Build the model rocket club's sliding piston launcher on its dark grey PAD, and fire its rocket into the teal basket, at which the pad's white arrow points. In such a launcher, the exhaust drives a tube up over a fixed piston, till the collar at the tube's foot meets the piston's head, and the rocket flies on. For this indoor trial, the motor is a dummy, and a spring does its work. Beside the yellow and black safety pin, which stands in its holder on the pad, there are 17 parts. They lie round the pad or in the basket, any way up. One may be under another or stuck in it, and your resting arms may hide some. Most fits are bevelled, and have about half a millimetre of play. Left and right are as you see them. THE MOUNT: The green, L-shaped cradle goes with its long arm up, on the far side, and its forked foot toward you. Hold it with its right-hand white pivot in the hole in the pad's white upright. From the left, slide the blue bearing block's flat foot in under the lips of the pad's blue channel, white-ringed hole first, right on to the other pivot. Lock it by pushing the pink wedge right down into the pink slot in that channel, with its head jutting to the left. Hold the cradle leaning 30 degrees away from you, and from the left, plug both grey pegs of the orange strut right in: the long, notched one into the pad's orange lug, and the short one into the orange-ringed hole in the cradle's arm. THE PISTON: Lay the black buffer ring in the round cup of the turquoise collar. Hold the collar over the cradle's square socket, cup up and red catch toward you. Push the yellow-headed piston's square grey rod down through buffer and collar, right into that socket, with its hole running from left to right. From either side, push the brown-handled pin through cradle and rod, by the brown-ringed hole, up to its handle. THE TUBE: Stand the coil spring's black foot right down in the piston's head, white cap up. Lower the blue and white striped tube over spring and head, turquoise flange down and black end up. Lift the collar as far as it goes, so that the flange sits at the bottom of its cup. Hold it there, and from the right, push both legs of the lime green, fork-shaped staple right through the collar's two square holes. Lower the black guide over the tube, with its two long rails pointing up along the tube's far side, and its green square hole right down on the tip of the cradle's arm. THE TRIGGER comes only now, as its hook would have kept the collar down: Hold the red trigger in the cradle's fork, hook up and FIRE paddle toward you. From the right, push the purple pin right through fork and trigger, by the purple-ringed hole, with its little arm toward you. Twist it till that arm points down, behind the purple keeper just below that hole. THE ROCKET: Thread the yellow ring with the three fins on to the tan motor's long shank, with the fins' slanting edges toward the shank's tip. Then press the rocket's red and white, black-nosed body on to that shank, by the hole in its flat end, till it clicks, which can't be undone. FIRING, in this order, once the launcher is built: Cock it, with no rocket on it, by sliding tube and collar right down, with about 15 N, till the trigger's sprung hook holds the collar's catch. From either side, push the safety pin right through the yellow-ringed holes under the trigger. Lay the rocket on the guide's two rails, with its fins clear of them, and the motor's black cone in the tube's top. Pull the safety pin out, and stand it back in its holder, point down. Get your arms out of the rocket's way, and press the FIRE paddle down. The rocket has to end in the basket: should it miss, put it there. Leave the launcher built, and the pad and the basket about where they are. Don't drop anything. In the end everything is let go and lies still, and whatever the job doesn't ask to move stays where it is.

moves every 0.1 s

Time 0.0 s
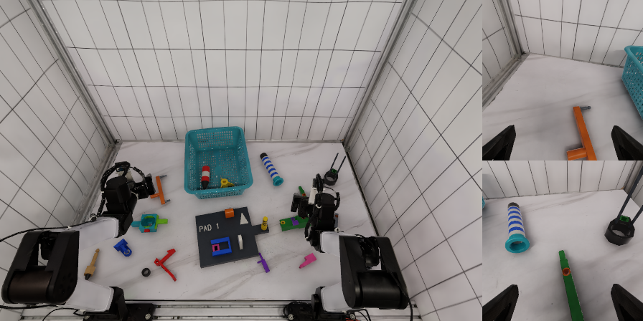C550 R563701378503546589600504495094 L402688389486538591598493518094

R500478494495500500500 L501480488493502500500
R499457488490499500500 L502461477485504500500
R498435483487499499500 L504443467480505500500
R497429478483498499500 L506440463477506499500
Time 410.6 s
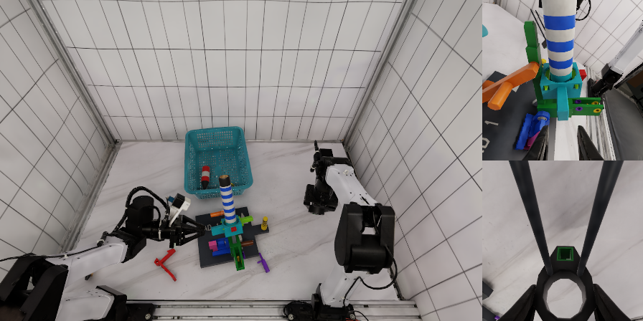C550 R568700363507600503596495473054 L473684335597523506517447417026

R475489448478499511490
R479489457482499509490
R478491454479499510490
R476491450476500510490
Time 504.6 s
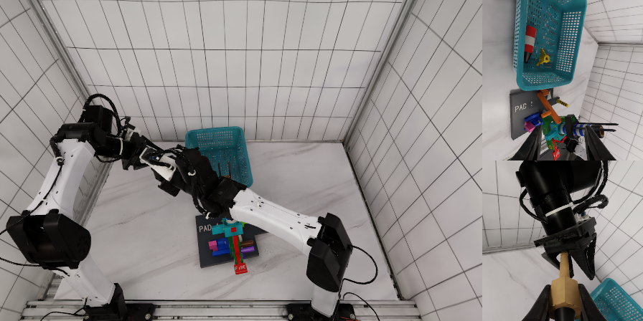C550 R440635360422523558549465580026 L436651381571563531558422524041

R538460494498500504490 L509520523511509515500
R539460498500500503490 L509525524510509516500
R540452498502499503490 L509530524509509516500
R542445499505499503490 L509531524508509516500
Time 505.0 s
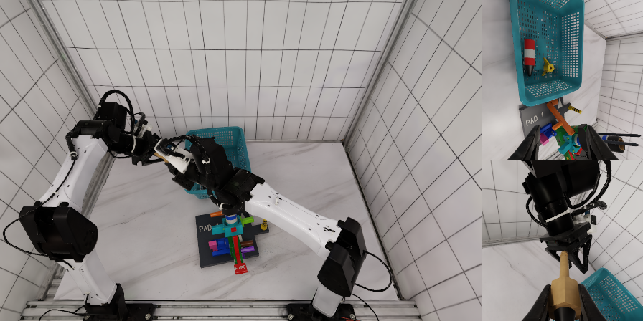C550 R451629362423527558549467581026 L441656388566569530570429507044

R545444499506500501490 L512529523509509516505
R546457496505499497490 L514524523510510516505
R542473494502498494490 L513520523511509515500
R529489493500498494490 L516523525513511516500
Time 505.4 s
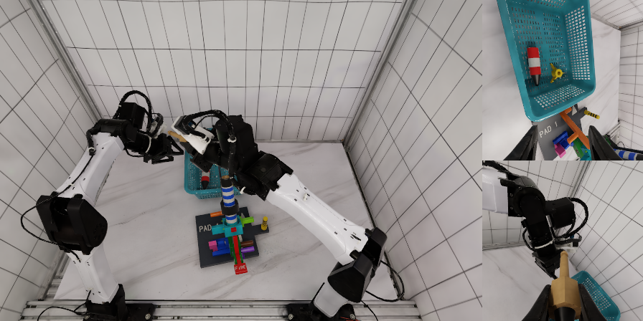C550 R463614365424523560550463578026 L446662392560574529579438496048

R516497491499498495490 L520528527513512518500
R507501490499498497490 L525531528514513520500
R505499491 L527532529515514520500
R504496492 L527532527516514520500
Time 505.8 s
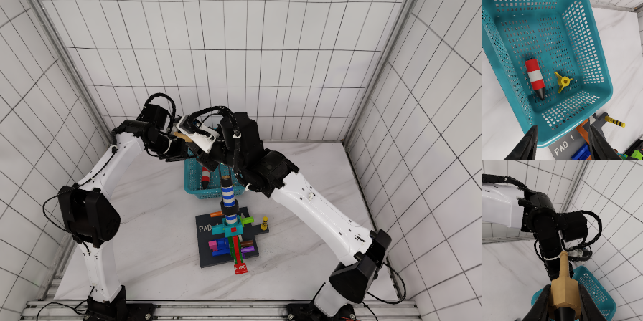C550 R467615365425527560549461578026 L456671399551581530586455475048

R504495492 L526530528516514520500
R504494493 L516520523513509515500
R504494494 L518520522513509515500
R502497496 L521522520514510516500
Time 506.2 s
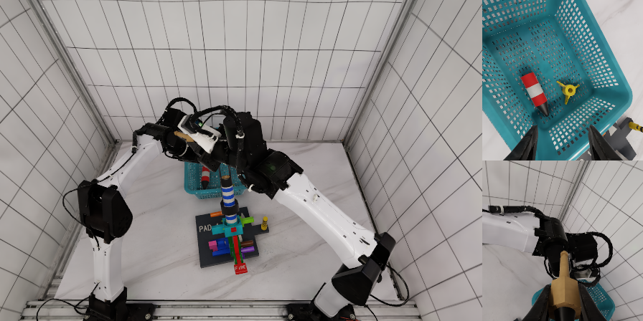C550 R468613363424525560549461578026 L465678403543584533587472459048

R499501498 L516518518511508513500
R498505500 L521524516510509513500
R498506501 L523527514509509513500
R498506501 L523526514509509512500
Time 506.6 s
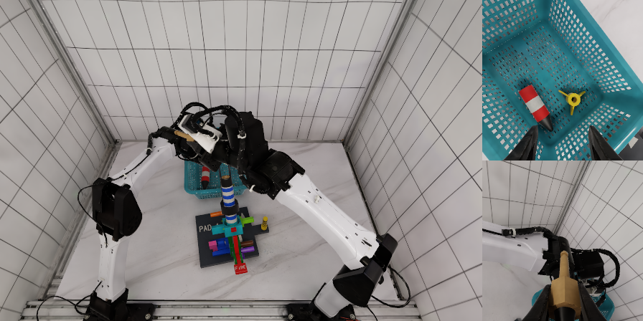C550 R468612363424525560549461578026 L472684406536586536585486448048

R498505501 L522532507505505512500
R498504501 L519534500502501511500
R498503501 L515532497501497510500
R499503501 L511531497500496509500
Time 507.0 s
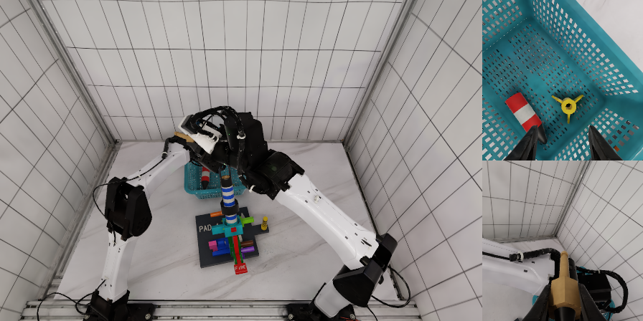C550 R468613363424525560548461578026 L480690404530588537582495444048

R499503501 L504527499499495507500
R499502501 L499531501496495506500
L497531502495496506500
L498530502495496506500
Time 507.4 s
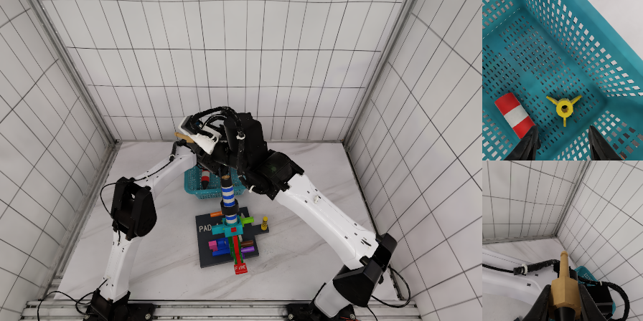C550 R468613363424526559548461579026 L482696404526590535583498444048

L498524502495497505500
L497519501496496504500
L498517500496497504500
L498519499496497504500
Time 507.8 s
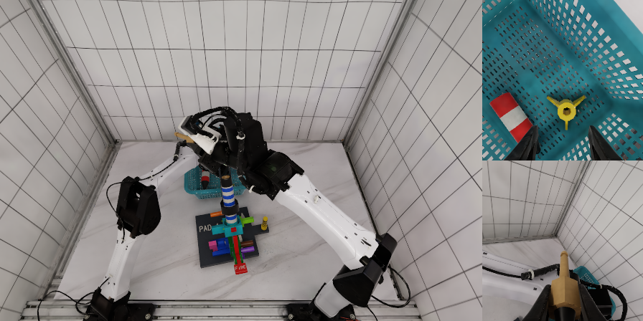C550 R468613363424526559548461579026 L482699405524591534584498445048

L499520499495497505500
L498519498496497504500
L498516498496497504500
L497513497497498503500
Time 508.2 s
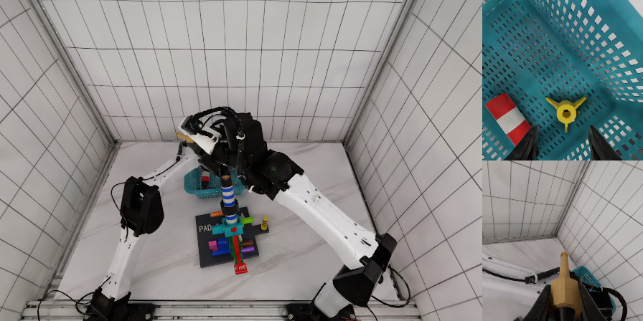C550 R468613363424526559548461579026 L482701405522592532584499446048

L497512498497498503500
L497512498498498503500
L497512498498498503500
L498511498498498502500
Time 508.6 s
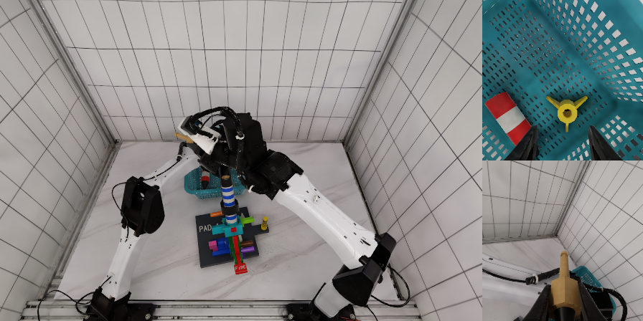C550 R468614363424526559548461579026 L482702405521593531584499446048

L498509498
L498506498
L498504499
L499503499
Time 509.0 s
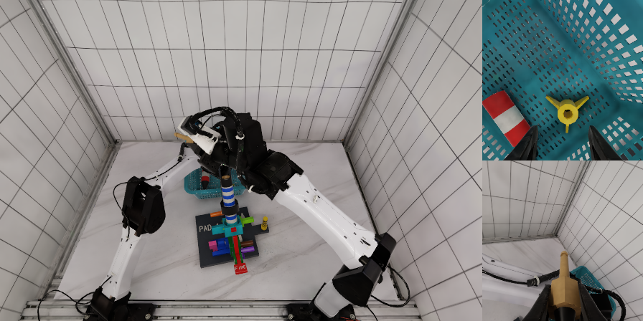C550 R468614363424526559548461579026 L481704405520593531585500447048

L499503499
L499502499
L499502499
hold
hold
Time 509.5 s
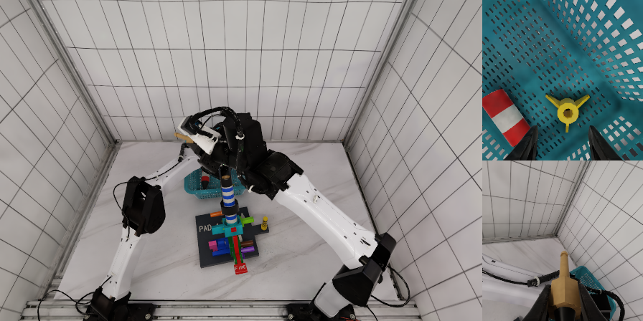C550 R468614363424526559548461579026 L481705404519593530585500447048

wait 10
L502505500498501501500
L502510499495501502500
L502514499493501503500
L500515498493501504500
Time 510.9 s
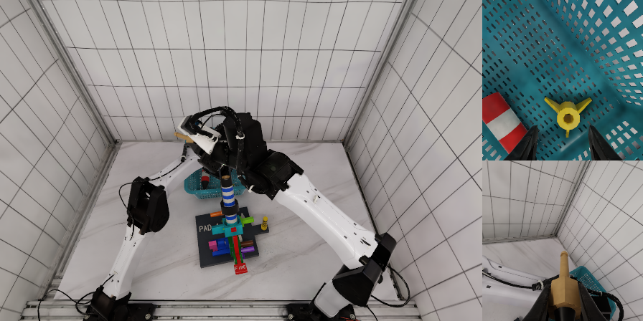C550 R468613363424526559548461579026 L482707405518594528585499447048

L499511495494501503500
L499508495495501503500
L499506496496501502500
L501506499496501502500
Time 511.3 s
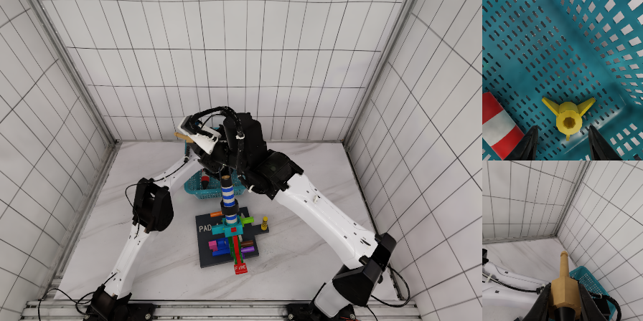C550 R468613363424526559548461579026 L481711405515596523585499447048

L500508497496501502500
L500508498496501502500
L499506495496501502500
L500502497
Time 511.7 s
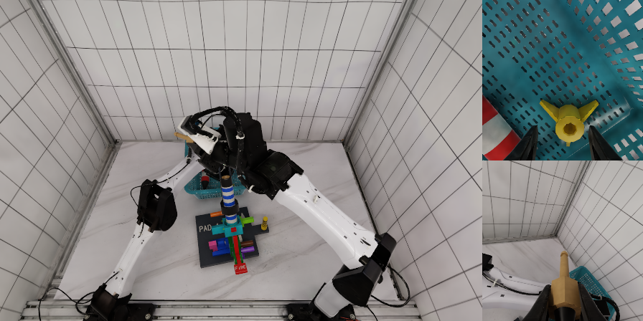C550 R468613363424526559548461579026 L481714405513597521585499447048

L500500497
L500498497
L501498498
L501499498
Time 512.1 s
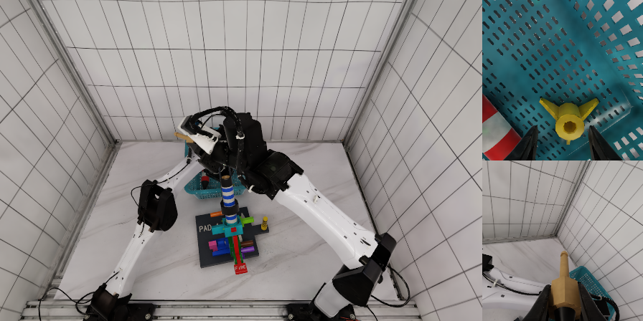C550 R468613363424526559548461579026 L481714404513597520585499447048

L501499499
hold
hold
hold
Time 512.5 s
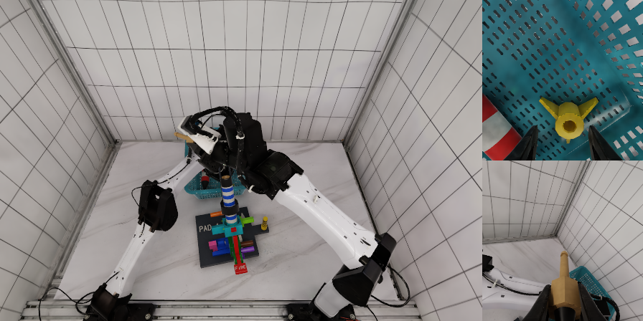C550 R468613363424526559548461579026 L481714404513597519585499447048

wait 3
L502502499
L502504499
L502507499
L501509499
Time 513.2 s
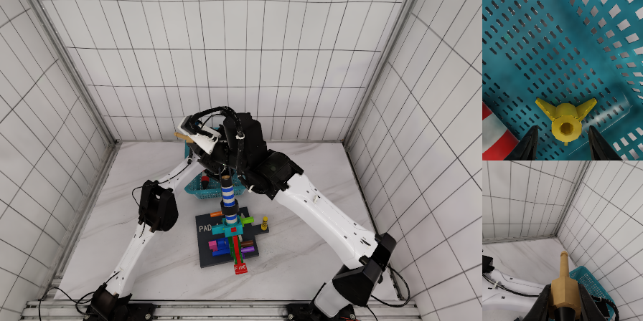C550 R468613363424526559548461579026 L482716403513598518584499446048

L500508500500500500500
L500505501
L501501502
hold
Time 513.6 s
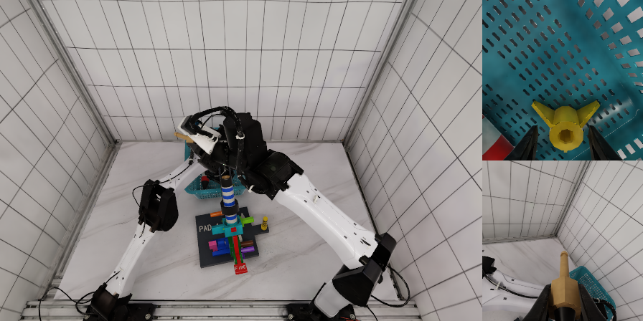C550 R468613363424526559548461579026 L482718403512598518584499446048

hold
hold
L500499500500500500470
L500498500500500500470
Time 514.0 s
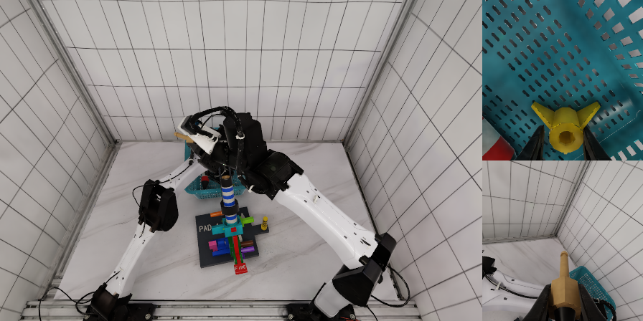C550 R468613363424526559548461579026 L482718403513598518584499446032

L499498500500500500483
L499498500500500500490
L499498500500500500490
L499498500500500500490
L499498500
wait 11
L500498501
L501498501
L501498501
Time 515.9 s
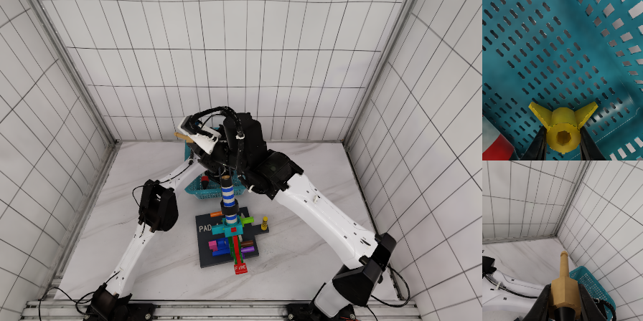C550 R468613363424526559548461579026 L482718403512598517584499446029

L501499502
L501500502
L501500502
L501500502
L501500502
L501500502
L501500502
L501500502
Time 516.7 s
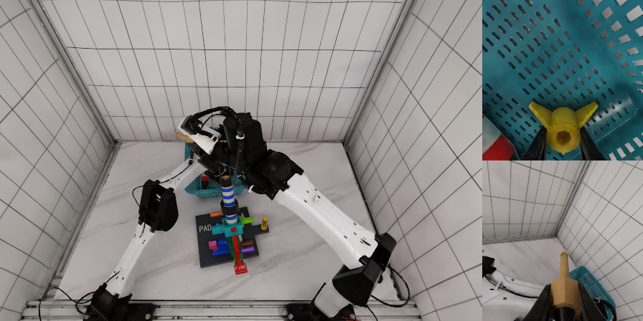C550 R468613363424526559548461579026 L482717403512598517584499446029

hold
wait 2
L500502499
L500502499
R503496490507497502490 L500490500502500499490
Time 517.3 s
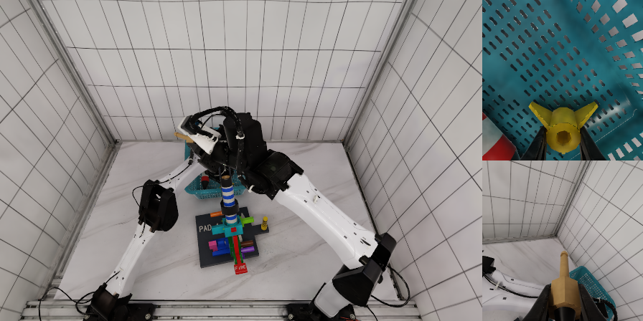C550 R468613363424526559548461579026 L482717404513597518584499446029

R506492480515494504490 L500478501504500498490
R512490469521492507490 L499466500508500495490
R515480462526491510490 L499453499512500492490
R518473459529491512490 L499443499516500490490
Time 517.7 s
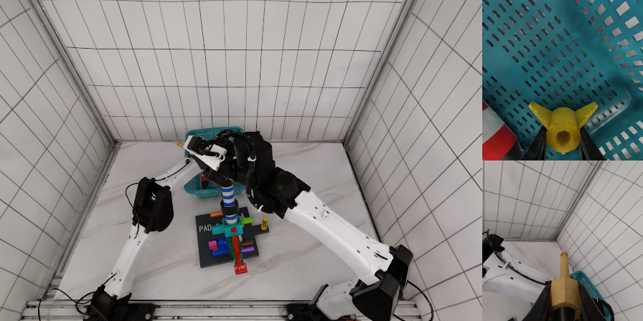C550 R470617356421519558544453576026 L481715401514597519584499446029

R519472458531491513490 L503437504520500488490
R521479461530492513490 L498448520523501492490
R521484464528493512490 L492461534523501497490
R517486472523495510490 L491476535520501500490
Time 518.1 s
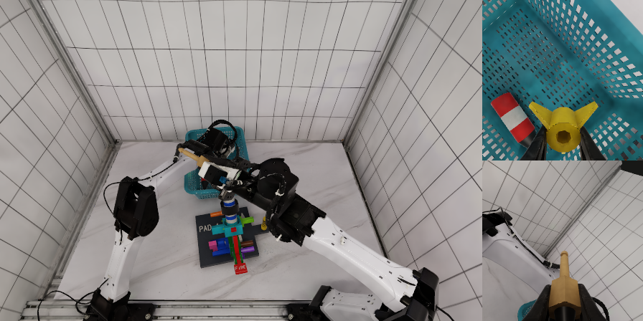C550 R476614345415496553544438565026 L482699404523590536583501444029

R518488475521496510490 L481482538519500505490
R520491475521496511490 L476482540519499507490
R521496476519496510490 L476480540519499508490
R525497478520497511490 L474479542520499509490
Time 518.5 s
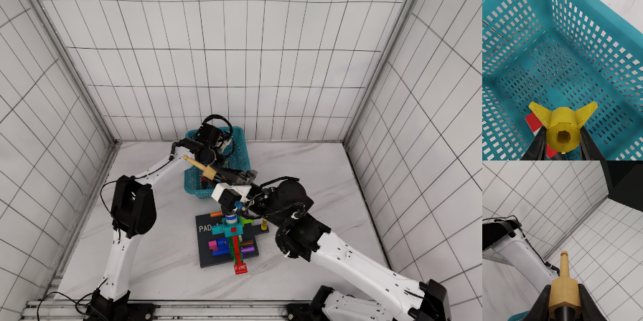C550 R481615338414480547547431555026 L477696414520584550582513445029

R527495479520497512490 L473477544521499510490
R529497481519498511490 L474477544521499510490
R531498482520497511490 L472476544521498510490
R534500483520497511490 L470478544520497511490
